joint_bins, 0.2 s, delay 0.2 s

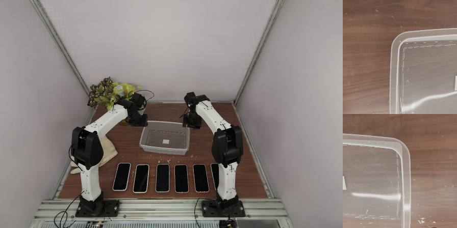R joints 17 115 106 -73 -3 26, 392 -165 144, 10 10 -99, -12 -99 -11, 45. L joints -24 116 105 -61 2 -18, 420 118 144, 26 -14 -96, -13 -98 11, 44. Camera -132 -70 871, 66 1 -75, 0 -100 -2

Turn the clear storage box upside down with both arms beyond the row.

128 128 128 128 127 129 118 128 128 128 128 128 128 120
